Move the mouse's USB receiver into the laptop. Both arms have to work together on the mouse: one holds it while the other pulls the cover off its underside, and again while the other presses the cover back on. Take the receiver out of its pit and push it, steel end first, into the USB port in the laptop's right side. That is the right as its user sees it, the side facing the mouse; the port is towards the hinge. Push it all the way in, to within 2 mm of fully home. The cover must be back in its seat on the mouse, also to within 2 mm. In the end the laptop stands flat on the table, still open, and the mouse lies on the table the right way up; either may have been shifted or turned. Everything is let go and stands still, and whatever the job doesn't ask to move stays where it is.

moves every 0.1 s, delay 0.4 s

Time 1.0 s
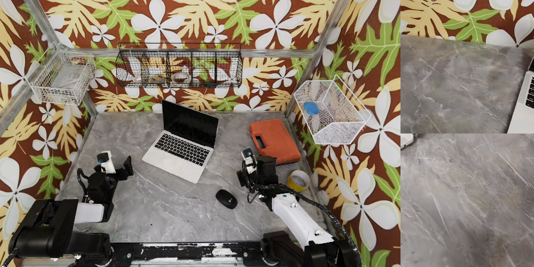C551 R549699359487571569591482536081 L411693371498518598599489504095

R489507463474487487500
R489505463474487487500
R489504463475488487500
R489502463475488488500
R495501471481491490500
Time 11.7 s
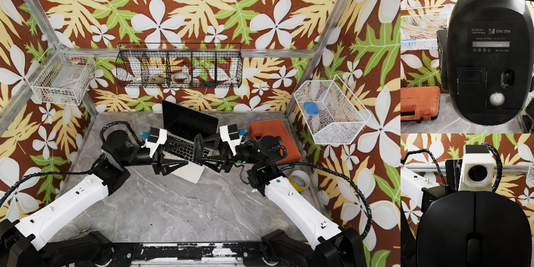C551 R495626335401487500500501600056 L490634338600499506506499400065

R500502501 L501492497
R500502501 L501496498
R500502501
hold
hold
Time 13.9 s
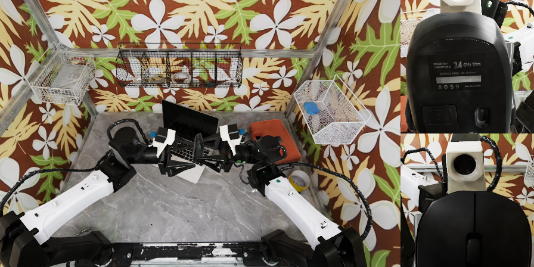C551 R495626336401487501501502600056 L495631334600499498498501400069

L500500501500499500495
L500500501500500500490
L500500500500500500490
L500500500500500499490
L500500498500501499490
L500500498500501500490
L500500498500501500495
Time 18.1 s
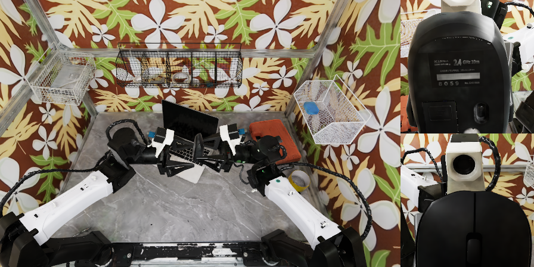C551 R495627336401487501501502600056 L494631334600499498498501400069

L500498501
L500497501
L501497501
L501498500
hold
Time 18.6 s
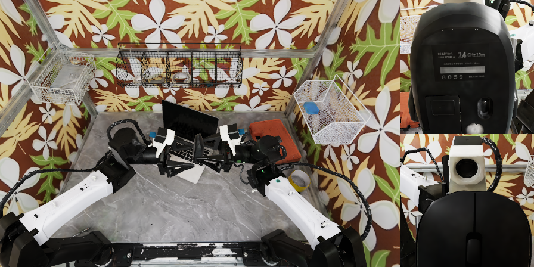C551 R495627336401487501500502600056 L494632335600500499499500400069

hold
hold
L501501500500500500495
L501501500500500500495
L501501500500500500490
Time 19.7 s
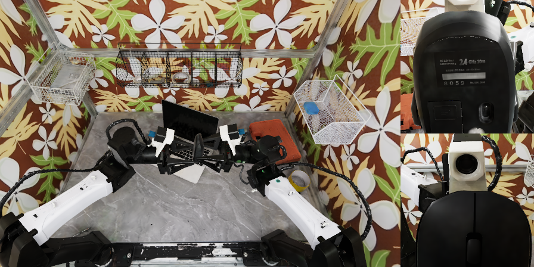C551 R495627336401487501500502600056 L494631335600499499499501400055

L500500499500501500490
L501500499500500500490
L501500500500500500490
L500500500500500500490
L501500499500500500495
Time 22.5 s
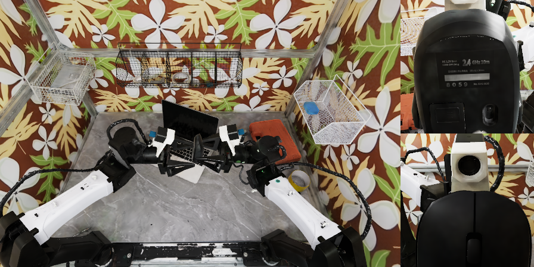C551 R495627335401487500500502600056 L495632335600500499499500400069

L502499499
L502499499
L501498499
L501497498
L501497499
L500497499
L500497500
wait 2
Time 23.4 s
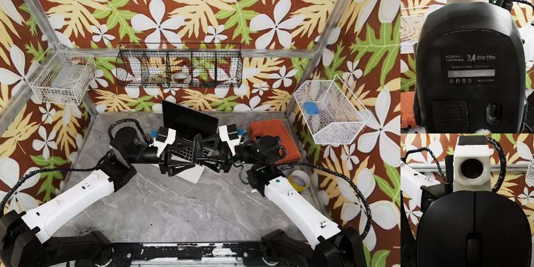C551 R495627335401487500500502600056 L495632335600500499499499400069

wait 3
L500500500501500500495
L500500500501500500495
L500500500501500500490
L500500500500500500490
L500500500500500500490
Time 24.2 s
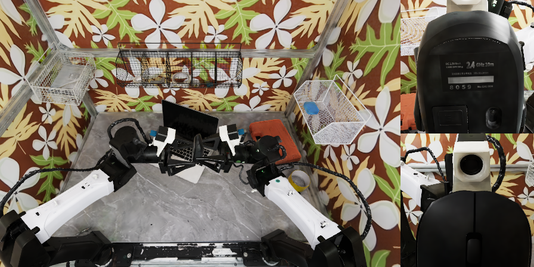C551 R495627335401487500500502600056 L495632336600499499499500400068

L500500500500500500490
L500500500500500500490
L500500500500500500490
L500500500500500500495
L500501500500500500495
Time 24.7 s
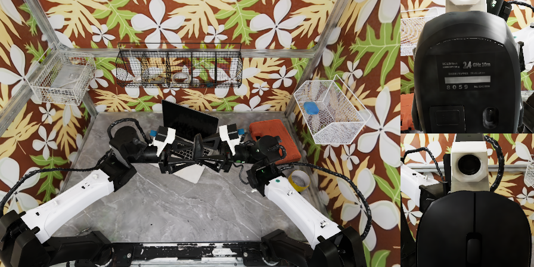C551 R495627336401487501500502600056 L495632335600499499499500400056

L500501500500500500495
L500500500500500500505
hold
hold
L500500500500500500515
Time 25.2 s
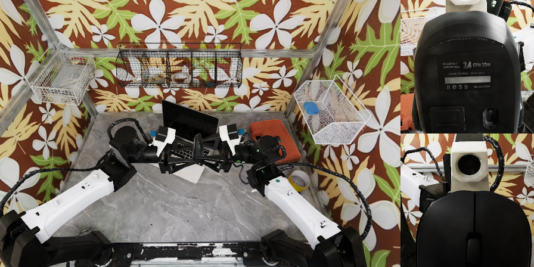C551 R495627336401487501500502600056 L495632335600499499499500400055

L500500499500500500515
L500500499500500500510
hold
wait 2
L499501498
L497502497
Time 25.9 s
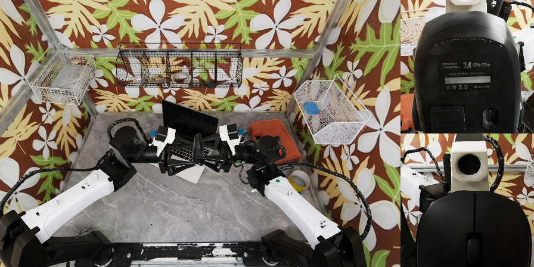C551 R495627336401487500500502600056 L495631335600499499499500400069

L497502497
L498502497
L498502496
L498502496
L498502497
L498502497
L498502497
L499502498
L499502500
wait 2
L500501500500500500495
L500500500500500500495
L500500500500500500490
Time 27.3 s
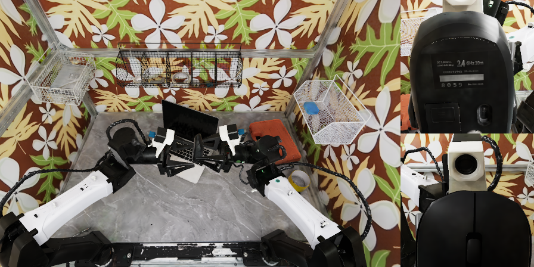C551 R495627336401487500500502600056 L495632335600499499499500400069

L500500500500500500490
L500500500500500500490
L500499499500500500490
L500499499500501500490
L500499499500501500490
L500499499500500500490
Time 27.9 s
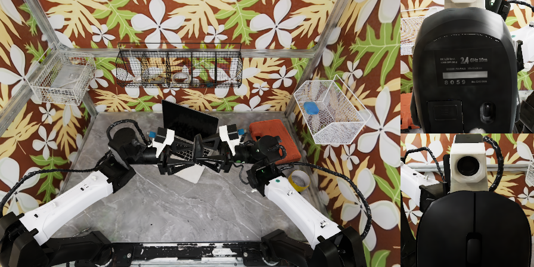C551 R495627335401487500499502600056 L495632335600499499499500400054

L501499499500501500495
L500500499500501500495
L500500500500500500495
L500500499500500500505
hold
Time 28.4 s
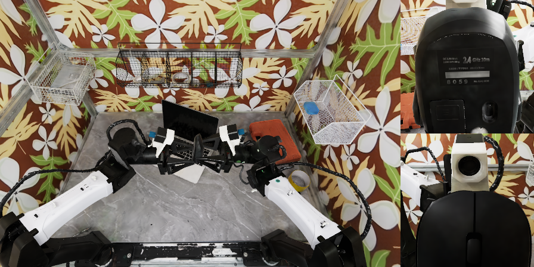C551 R495627335401487500500502600056 L494632335600499500500500400052

hold
R502499501 L497499500
R504500501501502500490 L495499500501499499500
R505500500 L493499499
R507500500501503500490 L491498498501498499500
R508502501500503500490 L491499499
R507504501500503500490 L492501500500498500500
R505507500 L494503503
R504509500 L494505504499497501500
R505510500498501499490 L494505504499497501500
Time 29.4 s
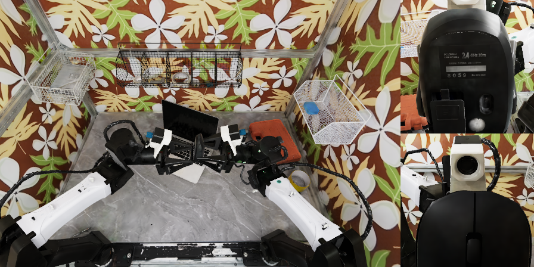C551 R497625335401486502502500600056 L493630334600498500500502400052

R505510499 L494505504499497500500
R504509498 L496505504499497501500
R502509498 L497505504
R501509498 L498503505
R501509498 L498503505
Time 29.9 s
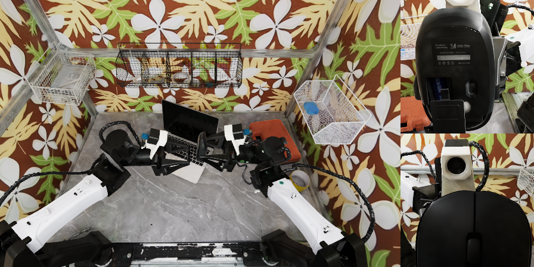C551 R498625336401486504504500600056 L491630333600497501501503400052

R501507498 L499504505
R501504498 L499504504
R500501498 L499503503
R500501497 L500503503
R500501498 L500502501
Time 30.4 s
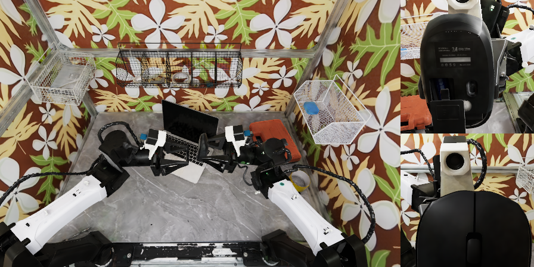C551 R499627336401486505505501600056 L490630334600497502502503400052

R500501498
hold
hold
hold
hold
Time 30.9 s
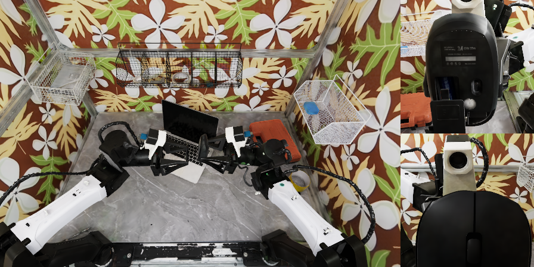C551 R499627335401486504504501600056 L490631334600498502502502400052

L495510503497496504508
L490521506494493509500
L490533509490489514500
L494541511488487517500
L497548512486485519500
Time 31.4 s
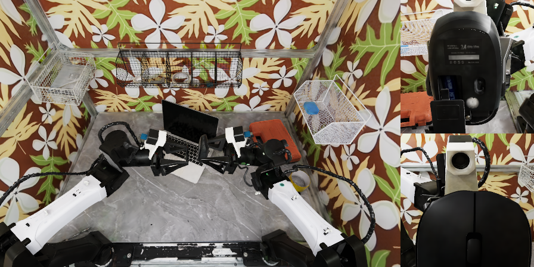C551 R499627335401487504504501600056 L490631334600499503503502400052

L499551512485485520500
L499551511485485520500
L498549510486485520500
L498549511486485520500
L499549512486484520500
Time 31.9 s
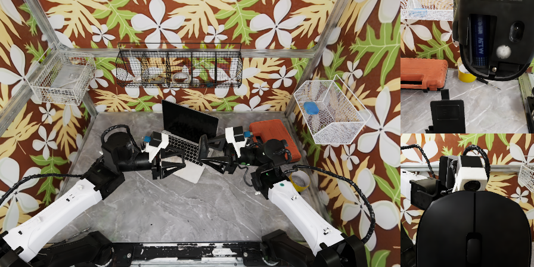C551 R499627335401487504504501600056 L486644338596519519521491403052

L499547513486484520500
L499544513486484519500
L498539514487483518500
L498536514487483518500
L499536513487483517500
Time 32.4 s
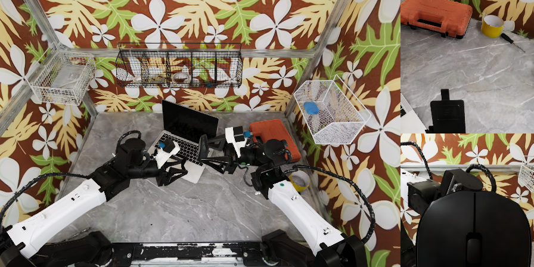C551 R499627335401487504504501600056 L485664341583547529541483410053

L499536513487483517500
L498538512487483517500
L498537511487482517500
L499537511487482517500
L499537510487482518500
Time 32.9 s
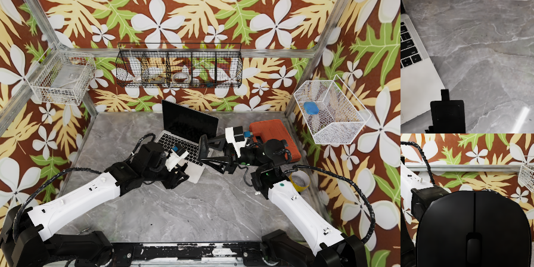C551 R499627335401487504504501600056 L484681345562571533561483423053

L499538510487482518500
L498538509488483517500
L497526505491487512500
L497523503492488511500
L499519503493490510500
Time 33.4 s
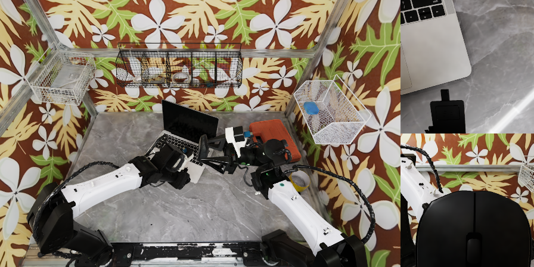C551 R499627335401487504504501600056 L484697348537588530578488439053

L502520504493490510500
L501521502493492509500
L499519499494493508500
L500515499495495506500
L501512499496496505500
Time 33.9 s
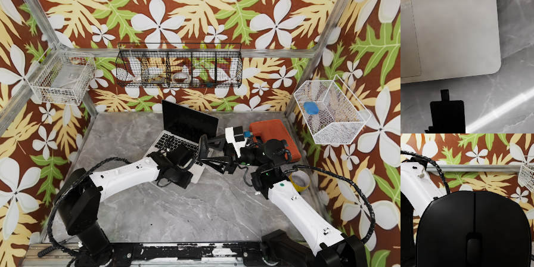C551 R499627335401487504504501600056 L483706351519595524587495450053

L502512499497497504500
L502512499497498504500
L503512499497498504500
L503511499497498504500
L503507499498498503500
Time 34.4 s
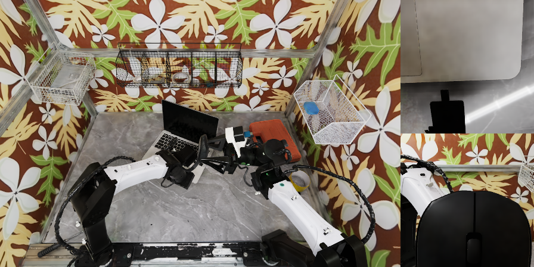C551 R499627335401487504504501600056 L482712351512597520589498455053

L503505499498498502500
L503503499
L503503499
L503504498
L502504498
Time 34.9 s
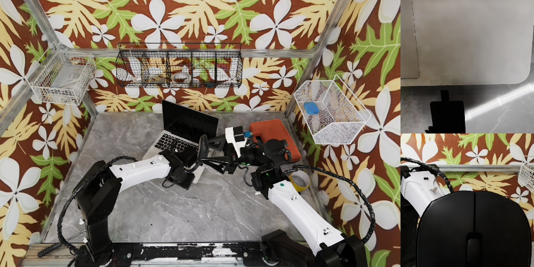C551 R499627335401487504504501600056 L481714351509598518590500456053

L500503498
hold
hold
hold
hold
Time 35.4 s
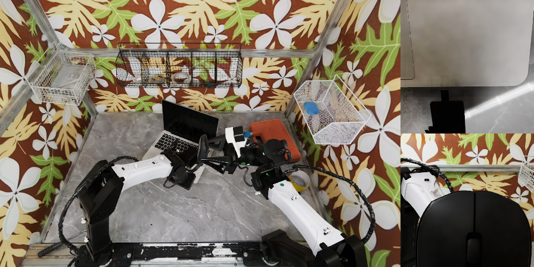C551 R499627335401487504504501600056 L482715351508598517590500457053

hold
L502506501499501501500
L503511502499501502500
L504513502498501503500
L503513502498501503500
L503509502
L503508501
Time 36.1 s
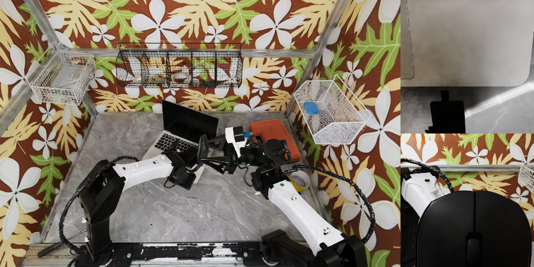C551 R499627335401487504504501600056 L482716351507598517590501457053

L502507500499501501500
L503508501
L503508501499501501500
L502507501
L502504501
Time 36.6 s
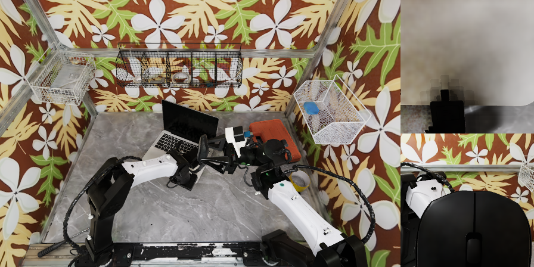C551 R499627335401487504504501600056 L483720352504599514590503457053

L502502500
L502502500
L502502500
L502502500
L502502500
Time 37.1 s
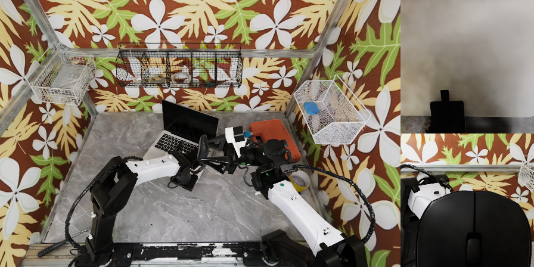C551 R499627335401487504504501600056 L483722352502599513590504457053

L502502500
L502502500
L502502500
L502502500
L502502500
L502502500
L501502500
L501501500500500500514
L501501500500500500512
L500500499499500500507
L498499498
L498499498
L497499498
L497501498
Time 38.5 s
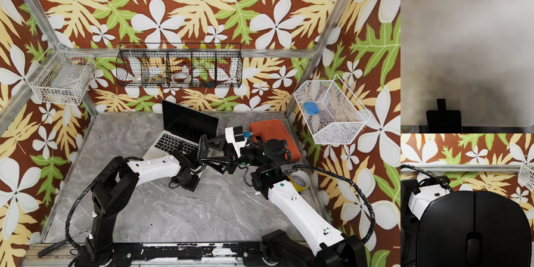C551 R499627335401487504504501600056 L484723353503599514590504457064

L498503498499500502500
L498506498
L497508498498500503500
L497508498498500502500
L498508498498500502500
L497508498
L497508498
L497508498
L497508498
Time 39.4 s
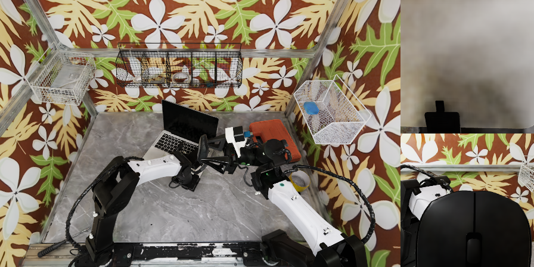C551 R499627335401487504504501600056 L484723353503599514590504457064

L497507498
L497508498
L497508498
L497507498
L497507498
L497508498
L497507498
L497508498
L497507498
L497508498
L497507498
L497507498
L497499498500500500500
L497490498501500498500
L497476496505502494500
L497463495508504490500
L498449493511508485500
L505438496515511480500
L507437497516513477495
L507441496516514477495
L506444495515514478495
L506445495516514478495
